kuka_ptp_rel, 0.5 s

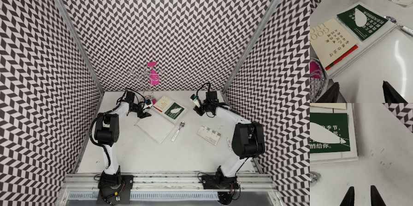R joints 4 101 73 -25 -15 -39, 455 -228 121, 56 29 -78, 67 -71 22, 21. L joints -8 117 85 -32 48 62, 439 118 102, 18 -78 -60, -98 -18 -6, 64. Camera -108 61 881, 63 1 -78, 0 -100 -1

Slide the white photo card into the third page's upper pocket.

R: PTP_REL {A1 -2.08, A2 -11.32, A3 -12.45, A4 -0.53, A5 4.02, A6 10.11}
R: GRIP(29.7)
L: GRIP(65.0)
